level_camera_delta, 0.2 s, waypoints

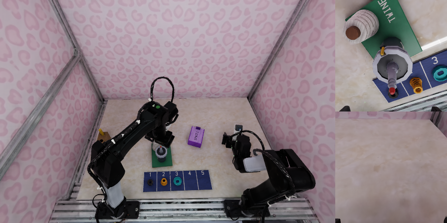R 384 804 486, 19 38 90, 98 -10 -16, 92. L -43 685 369, 0 100 0, 91 0 -42, 76. Camera 884, -1 77 64, 100 1 0

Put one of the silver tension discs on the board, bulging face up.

R500500500 L504518502502500498501
